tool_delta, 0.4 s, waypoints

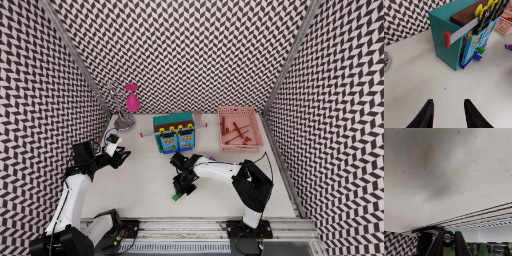R -74 810 256, -38 88 -29, 70 6 -71, 15. L -329 671 415, 50 50 71, 82 0 -57, 36. Camera 878, -1 77 64, 100 1 0

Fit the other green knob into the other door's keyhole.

R499457461523485488485 L501522508497499481501
